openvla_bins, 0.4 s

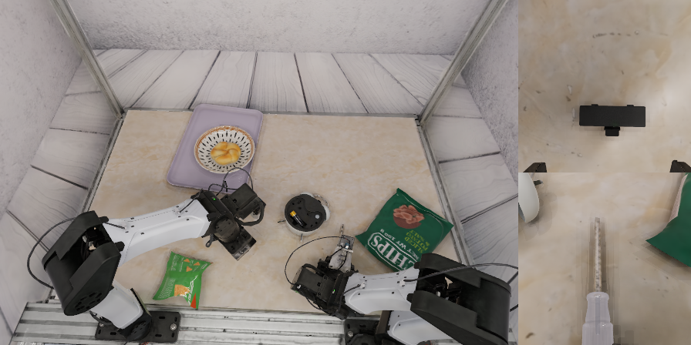R 217 241 863, 27 -29 92, 95 25 -20, 17. L -64 182 840, 12 42 90, 69 62 -38, 71. Camera 867, 0 -55 -83

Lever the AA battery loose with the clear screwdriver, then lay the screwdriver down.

128 128 128 128 128 127 92 128 128 128 128 128 128 208
